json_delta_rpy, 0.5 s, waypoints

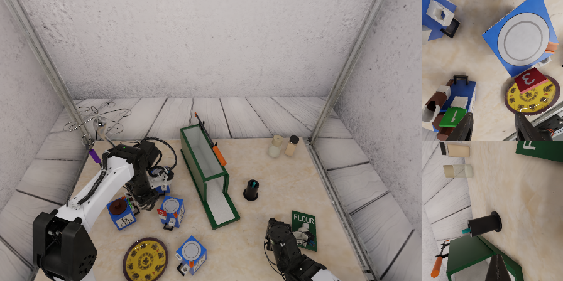R 268 -244 87, 88 -9 -46, -46 6 -89, 0. L 316 199 154, 0 0 -100, -77 -63 0, 45. Camera -75 5 863, 69 -4 -72, -4 -100 2

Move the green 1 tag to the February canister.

{"right": {"position": {"x": 0.2, "y": 0.1, "z": 0.4}, "rotation": {"roll": 0.2, "pitch": 0.0, "yaw": -0.3}}, "left": {"position": {"x": 10.4, "y": 43.1, "z": 3.8}, "rotation": {"roll": -0.7, "pitch": -0.4, "yaw": 53.6}}}
